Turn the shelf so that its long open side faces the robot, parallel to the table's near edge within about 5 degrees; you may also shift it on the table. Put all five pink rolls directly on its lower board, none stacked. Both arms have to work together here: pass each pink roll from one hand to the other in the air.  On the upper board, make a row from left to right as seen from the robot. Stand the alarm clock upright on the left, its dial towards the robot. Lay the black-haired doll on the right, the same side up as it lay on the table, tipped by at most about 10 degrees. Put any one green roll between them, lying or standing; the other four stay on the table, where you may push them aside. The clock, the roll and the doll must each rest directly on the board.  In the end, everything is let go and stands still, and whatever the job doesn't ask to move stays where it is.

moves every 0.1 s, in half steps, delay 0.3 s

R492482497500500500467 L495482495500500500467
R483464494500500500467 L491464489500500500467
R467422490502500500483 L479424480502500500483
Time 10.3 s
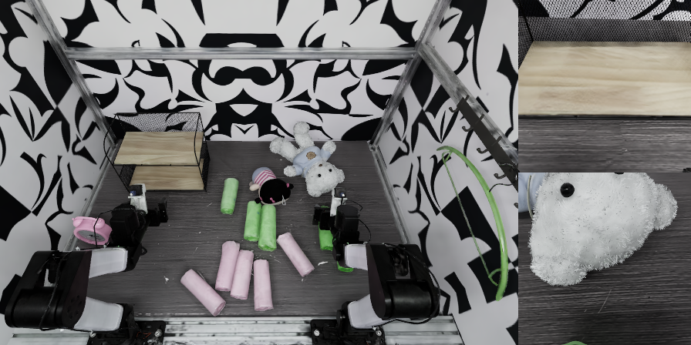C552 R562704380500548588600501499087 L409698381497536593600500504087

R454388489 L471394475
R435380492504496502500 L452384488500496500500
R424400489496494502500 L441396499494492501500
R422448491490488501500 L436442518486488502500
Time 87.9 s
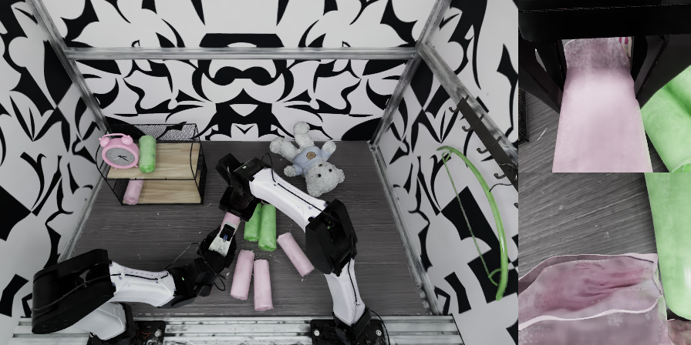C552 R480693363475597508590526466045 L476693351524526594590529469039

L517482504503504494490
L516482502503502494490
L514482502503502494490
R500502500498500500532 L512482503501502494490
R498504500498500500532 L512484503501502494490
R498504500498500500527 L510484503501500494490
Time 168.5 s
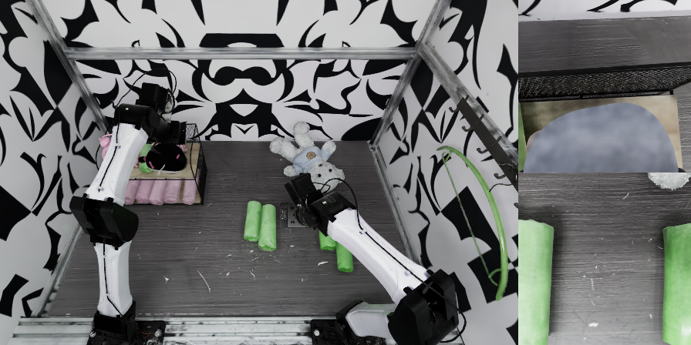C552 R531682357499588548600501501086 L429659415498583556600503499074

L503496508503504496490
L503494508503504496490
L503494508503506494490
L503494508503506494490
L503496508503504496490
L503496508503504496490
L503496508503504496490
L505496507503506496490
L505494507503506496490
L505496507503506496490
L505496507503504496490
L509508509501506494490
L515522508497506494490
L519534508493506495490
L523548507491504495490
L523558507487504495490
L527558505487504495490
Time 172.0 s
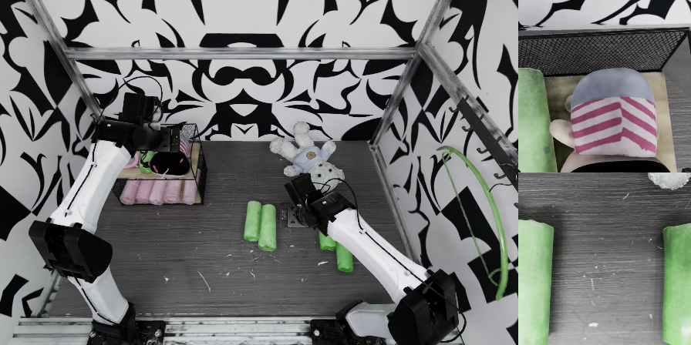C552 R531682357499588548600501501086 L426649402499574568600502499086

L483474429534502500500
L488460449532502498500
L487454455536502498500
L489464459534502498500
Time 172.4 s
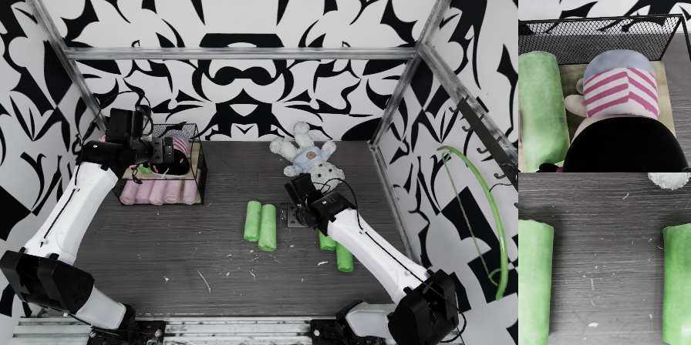C552 R531682357499588548600501501086 L424648391499567574600501500086

L486484453528502501500
L487480459526502501500
L490472471526502501500
L494476485522502499500
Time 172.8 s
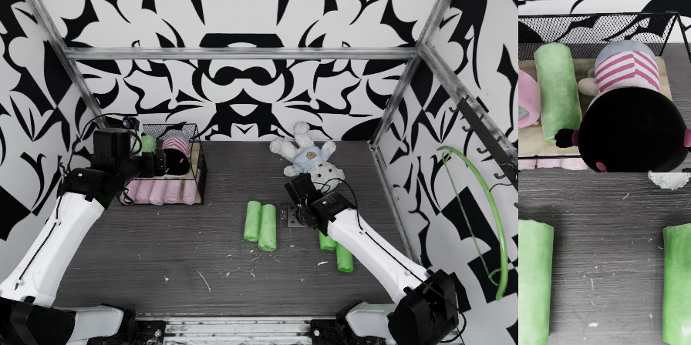C552 R531682357499588548600501501086 L421645381499559581600501501086

L497482488518502500500
L497486488516502500500
L496488484516504500500
L496486484516504500500
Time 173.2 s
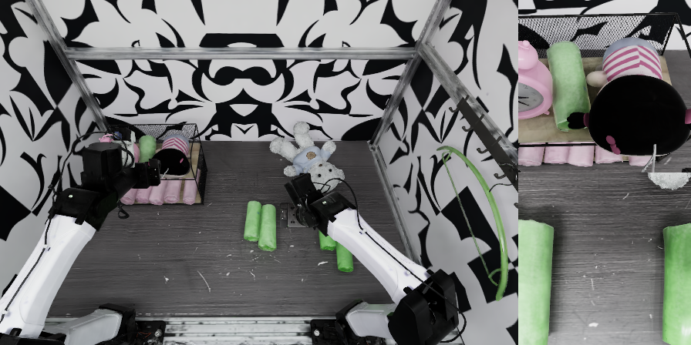C552 R531682357499588548600501501086 L419644376498552585600501502086

L498484484516504500500
L500484486516504500500
L499488488514504500500
L499488494512504501500
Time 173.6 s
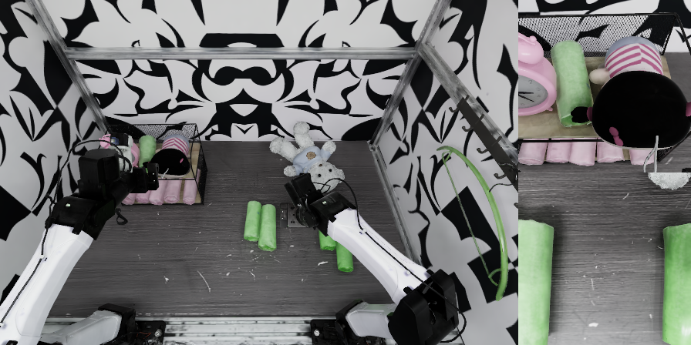C552 R531682357499588548600501501086 L418644373498550587600501502086

L502488498510504501500
L502488502510504501500
L502490502510504501500
L502490502510504501500
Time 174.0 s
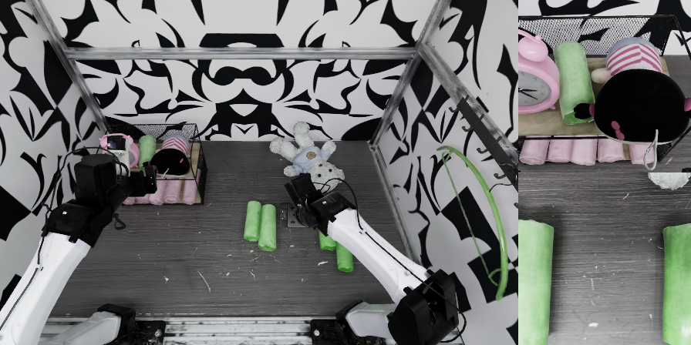C552 R531682357499588548600501501086 L418643371498547588600501502086

L502490502508504501500
L502490502508504501500
L502488502510504501500
L502488502510504501500
L502488502510504501500
L502490500508504501500
L502490500508502499500
L502490500508502499500
L502490502508502499500
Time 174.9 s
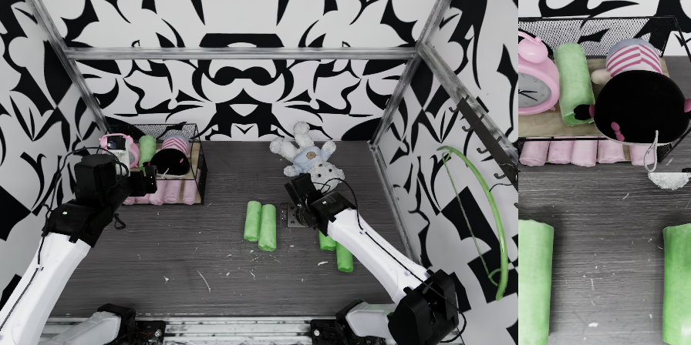C552 R531682357499588548600501501086 L418643371498547588600501502086

L502492502506502499500
L502492502506502499500
L502494500506502499500
L502494500506502499500
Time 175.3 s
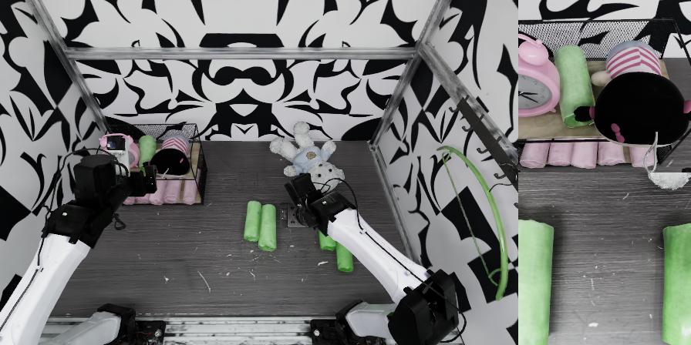C552 R531682357499588548600501501086 L418643371498546589600501502086

L502494500506502499500
L502494500506502499500
L502492500506502499500
L502492500
L502494502
L502496502
hold
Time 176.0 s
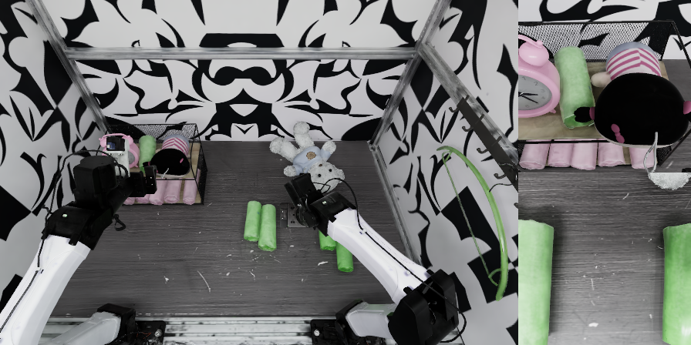C552 R531682357499588548600501501086 L418643371498545589600501502086

hold
hold
hold
hold
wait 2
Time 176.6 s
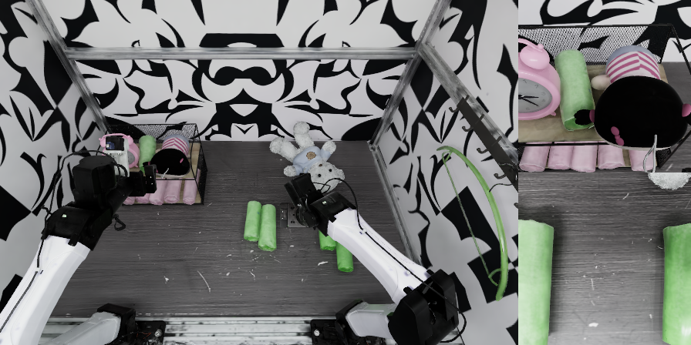C552 R531682357499588548600501501086 L418642371498544590600501502086

hold
hold
hold
hold
